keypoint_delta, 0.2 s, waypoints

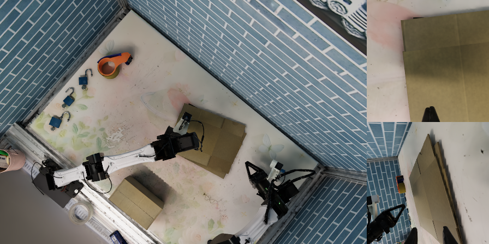R 275 1283 -84, -50 38 78, 20 92 -32, 24. L -10 1280 61, 19 90 39, 89 1 -45, 0. Camera 1355, 0 100 8, 100 0 0

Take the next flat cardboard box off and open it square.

R492514505499496502501504499 L499520500502500499502501499
